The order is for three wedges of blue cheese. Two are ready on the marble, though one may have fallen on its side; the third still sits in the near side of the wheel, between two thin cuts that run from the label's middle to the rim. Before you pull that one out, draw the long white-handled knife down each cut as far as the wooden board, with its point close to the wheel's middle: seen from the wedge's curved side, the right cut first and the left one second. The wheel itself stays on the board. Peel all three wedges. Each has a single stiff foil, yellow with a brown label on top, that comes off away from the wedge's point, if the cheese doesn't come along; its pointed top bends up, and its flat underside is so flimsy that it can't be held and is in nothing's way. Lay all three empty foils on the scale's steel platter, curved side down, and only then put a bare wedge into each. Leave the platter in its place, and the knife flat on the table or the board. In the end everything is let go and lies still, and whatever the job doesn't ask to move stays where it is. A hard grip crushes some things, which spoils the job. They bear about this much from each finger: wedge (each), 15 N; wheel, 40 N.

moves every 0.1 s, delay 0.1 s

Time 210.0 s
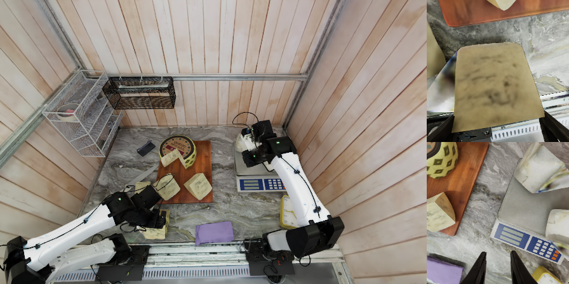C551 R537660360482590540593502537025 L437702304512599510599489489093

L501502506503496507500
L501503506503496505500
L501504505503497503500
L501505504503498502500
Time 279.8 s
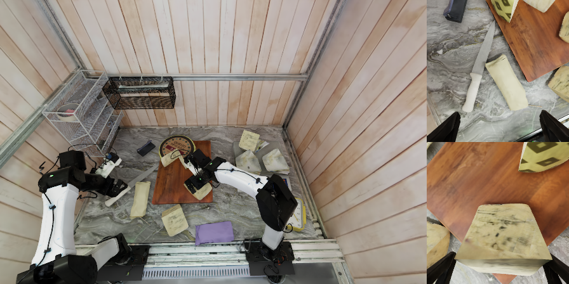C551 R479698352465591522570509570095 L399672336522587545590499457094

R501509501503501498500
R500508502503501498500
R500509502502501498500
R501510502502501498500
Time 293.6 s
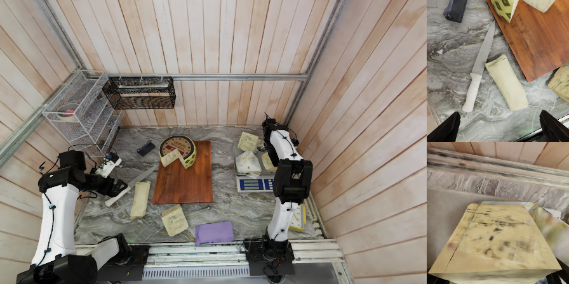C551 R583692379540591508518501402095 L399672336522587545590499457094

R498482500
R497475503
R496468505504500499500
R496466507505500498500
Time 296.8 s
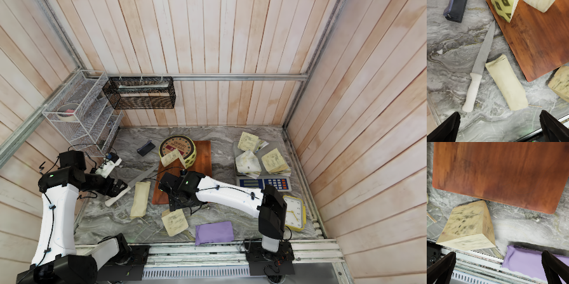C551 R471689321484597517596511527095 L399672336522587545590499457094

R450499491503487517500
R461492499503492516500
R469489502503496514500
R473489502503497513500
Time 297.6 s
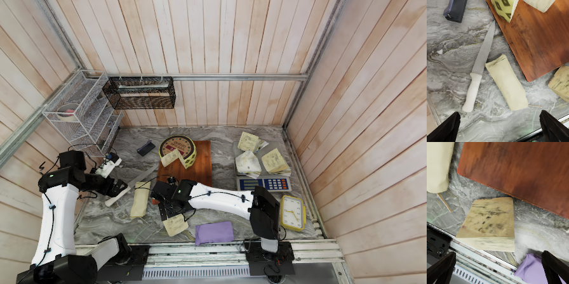C551 R461692317475596514590518540095 L399672336522587545590499457094

R484491503502500508500
R488493503502500506500
R492494503501500504500
R496496502
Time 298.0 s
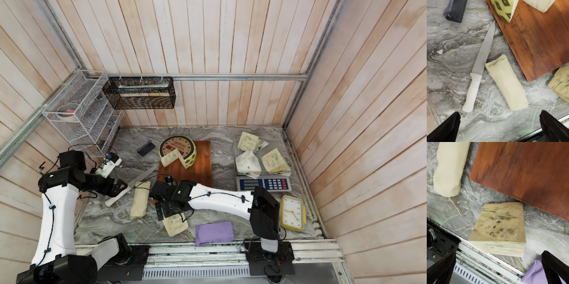C551 R457691317469594515588523541095 L399672336522587545590499457094

R498497501
R499497501
R500498501
R500498501
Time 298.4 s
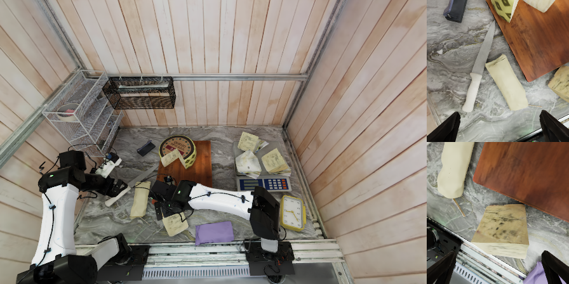C551 R456691317468593515588524541095 L399672336522587545590499457094

R500498501
R500498501
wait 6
R501508498501501501500
R500515496502501502500
R500520496502501502500
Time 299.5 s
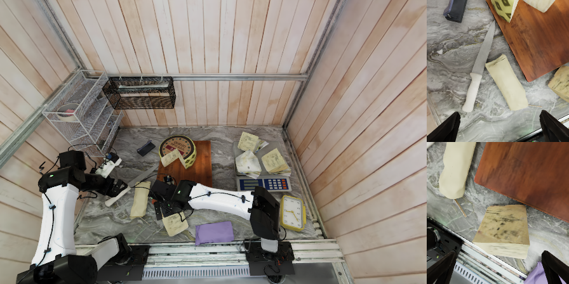C551 R456691317467593515588524541095 L399672336522587545590499457094

R500519496502502502500
R497514499503502503500
R497513501503502503500
R496510500503502502500
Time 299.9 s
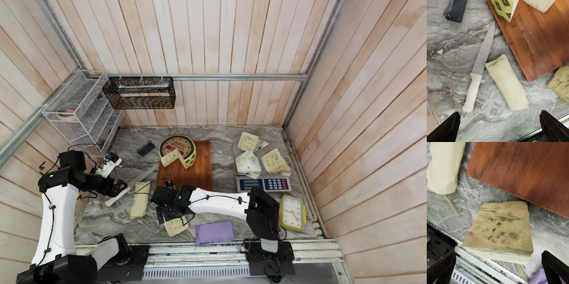C551 R456698316468593515588524542095 L399672336522587545590499457094

R494506499502502501500
R493504498502502501500
R493505498502502499500
R494507500504502496500
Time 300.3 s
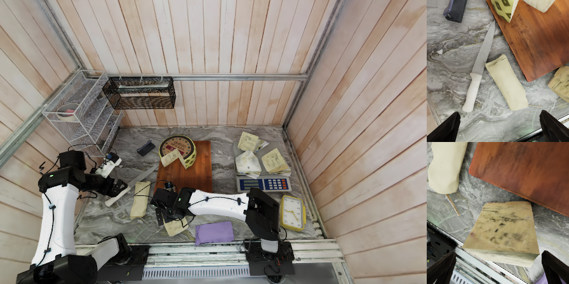C551 R455699315467593516587524542095 L399672336522587545590499457094

R495509501506502493500
R499511501506502490500
R499512501506501490500
R500512501506501489500
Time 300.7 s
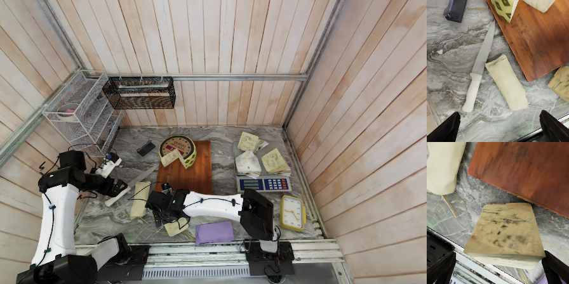C551 R454699315472594520589517543095 L399672336522587545590499457094

R500512500507501489500
R501515500506501491500
R502517500505501493500
R502517500503501496500
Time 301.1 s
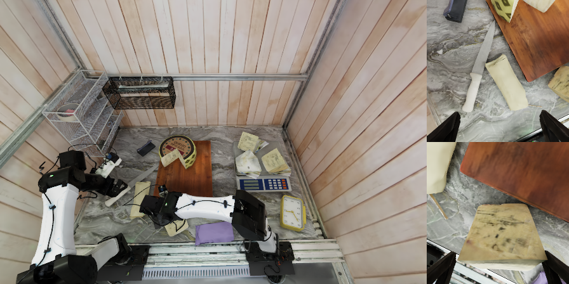C551 R454701315481595524589506545095 L399672336522587545590499457094

R502516500503501496500
R502517500502501497500
R502519500503501497500
R502521500502501496500
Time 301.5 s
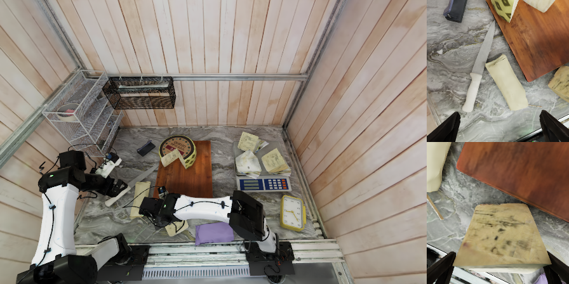C551 R454703315483595525589504545095 L399672336522587545590499457094

R503519499502501497495
R503516499502501497495
R502513499502501498500
R501512498
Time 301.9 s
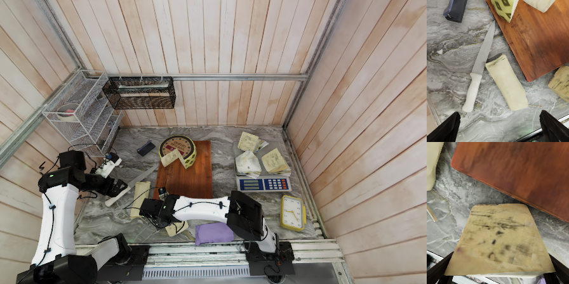C551 R454705315484595526589502545091 L399672336522587545590499457094

R501512498
R501512499
R501510499
R501507499
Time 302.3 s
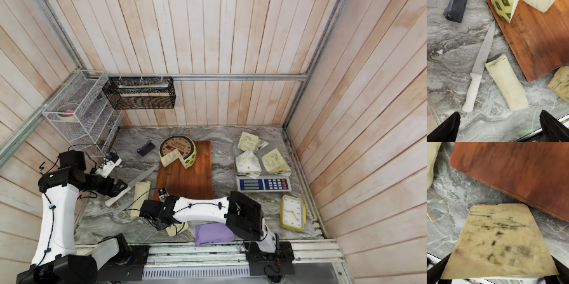C551 R454707315485595528589501545091 L399672336522587545590499457094

R501503499
R500501500
hold
R500500500499500500495
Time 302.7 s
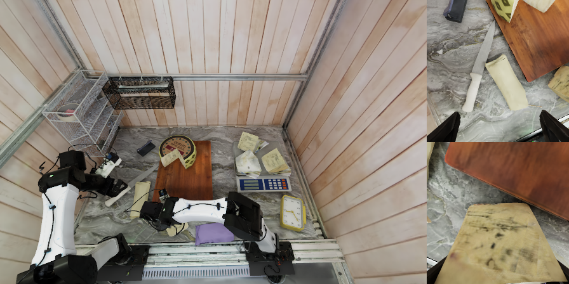C551 R454708315486595528590501544091 L399672336522587545590499457094

R500500500499500500495
hold
hold
hold
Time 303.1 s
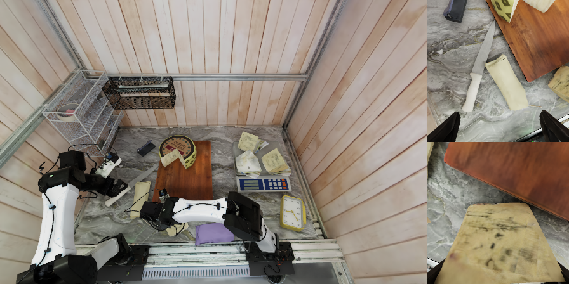C551 R454708315486595528590500544087 L399672336522587545590499457094

hold
R500500500499500500495
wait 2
R500500500500500500508
hold
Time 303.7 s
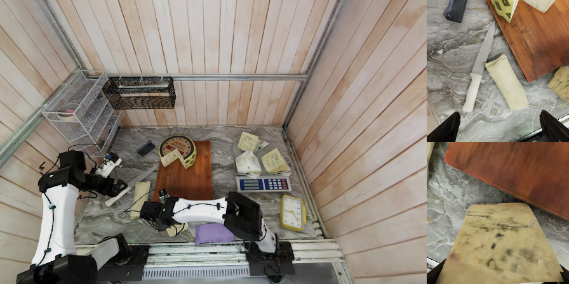C551 R454708315486595528590501544086 L399672336522587545590499457094

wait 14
R500491500
R500482500
R501464500
R500447500
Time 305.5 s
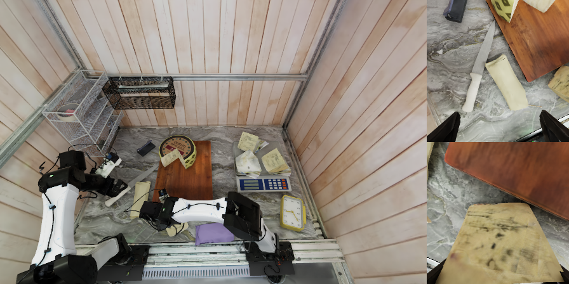C551 R454708314487595527590500544086 L399672336522587545590499457094

R501432503
R499423506504502504500
R513426516504509504500
R530433524504517502500
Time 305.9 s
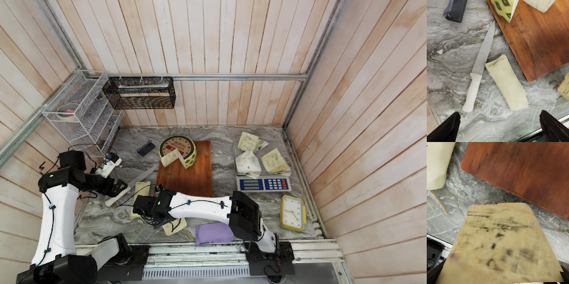C551 R453694314487596524590501544086 L399672336522587545590499457094

R550443533504526500500
R563443543505534500500
R569439548507538503500
R569433549509540505500
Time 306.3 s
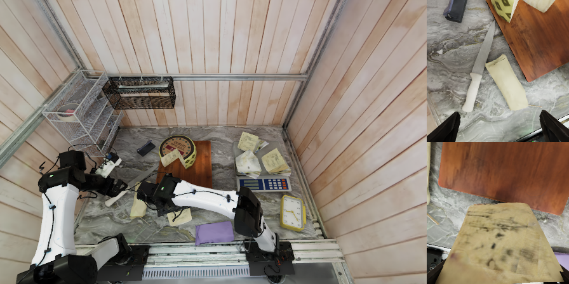C551 R464687321499597522598496522086 L399672336522587545590499457094

R570434549511540506500
R571440548511540505500
R574451547512541505500
R576458546512541505500
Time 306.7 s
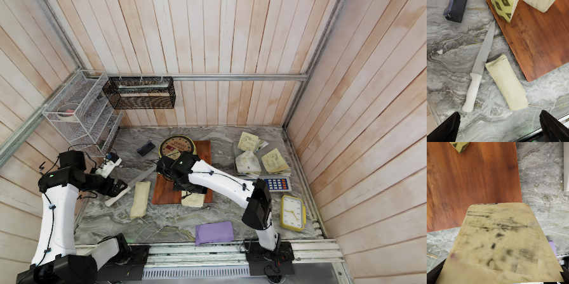C551 R482677336507597522598498481086 L399672336522587545590499457094

R576462545513540505500
R576466543513540503500
R574471541512538501500
R571475539511537500500
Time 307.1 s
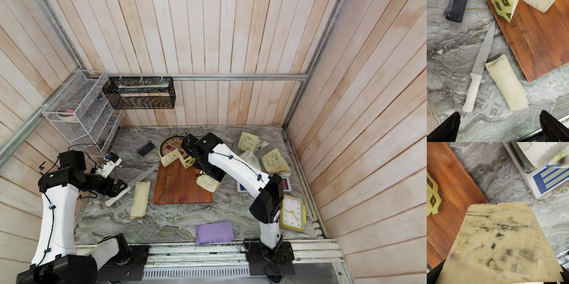C551 R502673351513597521581502441086 L399672336522587545590499457094

R568477536511535499500
R565479536510534498500
R560483535510532498500
R557489535509531497500
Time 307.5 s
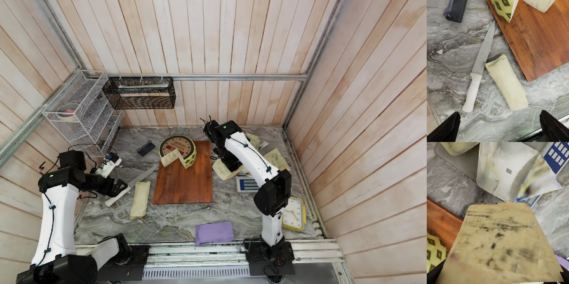C551 R521672362518597517553505416086 L399672336522587545590499457094

R556493533508530496500
R555492534508530496500
R543495525507523495500
R532498514505517494500
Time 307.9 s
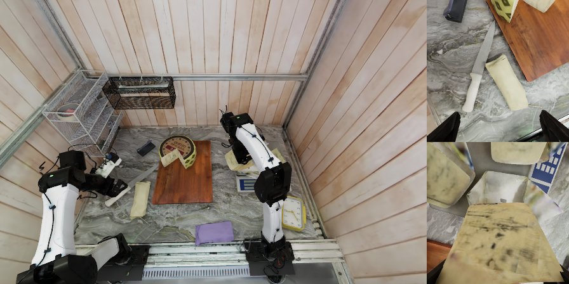C551 R535677374522597511524506403086 L399672336522587545590499457094

R520494503504509494500
R512489499504504495500
R511485498505502495500
R511485498504501495500
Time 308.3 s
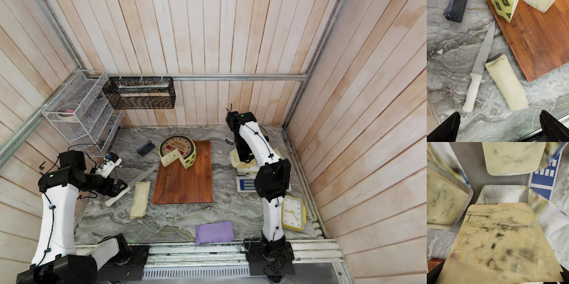C551 R539680376524597509514505401086 L399672336522587545590499457094

R510485498504501495500
R511484497504501495500
R510484498504501495500
R510485497504500495500
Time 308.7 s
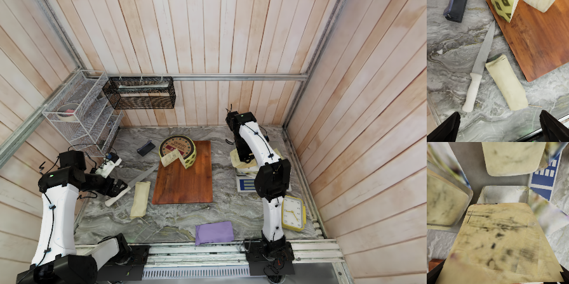C551 R540680376525596509513506401086 L399672336522587545590499457094

R508485497503500496500
R505486497503500498500
R503489498
R501492500
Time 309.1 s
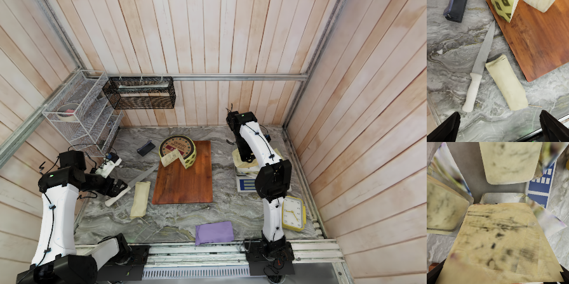C551 R542678376529595510513506401086 L399672336522587545590499457094

R499496501
R499499502
R499501502
R499501502
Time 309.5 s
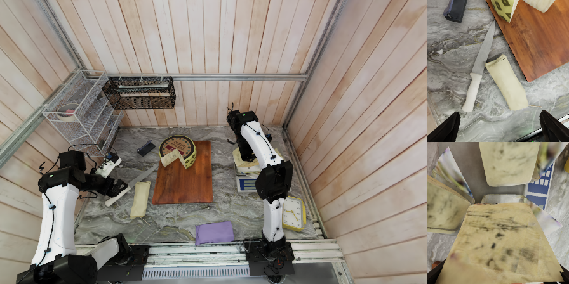C551 R542676375529595512513508401086 L399672336522587545590499457094

R499501502
R499501502
R499501502
R499501502
R499501501
R499502501
R499502501
R506507501499501500500
R513513501497502500500
R515518500493502499500
R517522499489502498500
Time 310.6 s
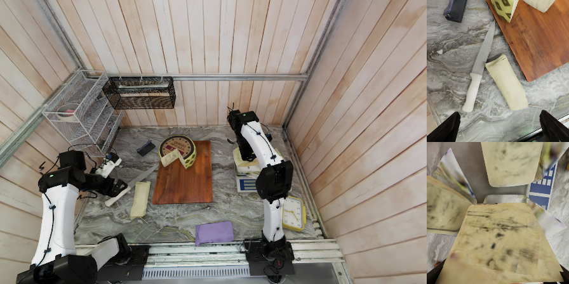C551 R544677376529595512512509401086 L399672336522587545590499457094

R510525498490501499500
R503531497490499499500
R499533496492499499500
R499535496492499499500
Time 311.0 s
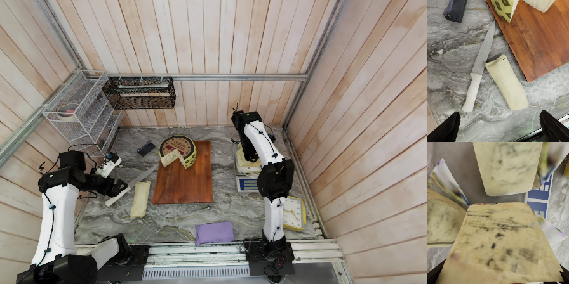C551 R547680377530595508510505401086 L399672336522587545590499457094

R498528497494499500500
R498524499495499500500
R498522498496499500500
R499520497495499500500
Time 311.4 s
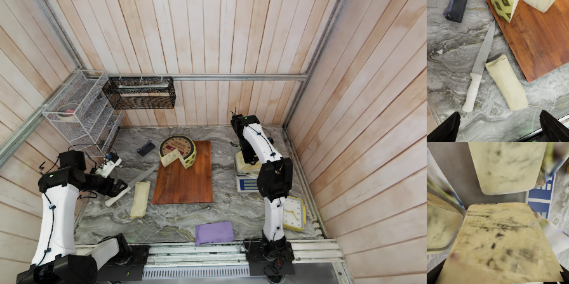C551 R547685377531595507510504401086 L399672336522587545590499457094

R499520495495499500500
R499518496495499500500
R499518495495499500500
R500517495495499500500
